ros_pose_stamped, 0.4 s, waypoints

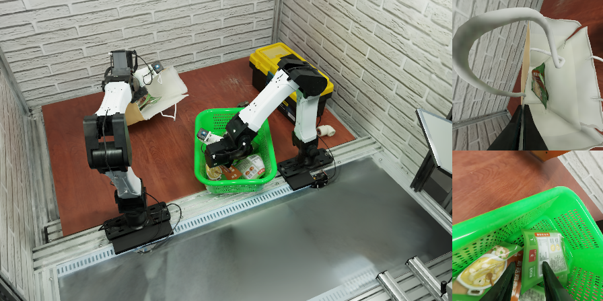R 124 -29 81, 74 4 -67, 47 -74 48, 39. L 366 177 257, 77 -28 -58, -64 -31 -70, 2. Camera -738 326 1025, 64 -28 -71, -40 -92 0
right_pose: {position: {x: 0.1239, y: -0.0291, z: 0.0808}, orientation: {x: 0.851, y: 0.334, z: 0.384, w: 0.129}}
right_gripper: {position: 0.0392}
left_pose: {position: {x: 0.3658, y: 0.1768, z: 0.2571}, orientation: {x: -0.684, y: 0.567, z: -0.433, w: 0.154}}
left_gripper: {position: 0.0020}

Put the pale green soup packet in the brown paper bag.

right_pose: {position: {x: 0.1248, y: -0.0431, z: 0.0758}, orientation: {x: 0.836, y: 0.355, z: 0.383, w: 0.166}}
right_gripper: {position: 0.0397}
left_pose: {position: {x: 0.3658, y: 0.1766, z: 0.2569}, orientation: {x: -0.684, y: 0.567, z: -0.433, w: 0.153}}
left_gripper: {position: 0.0000}
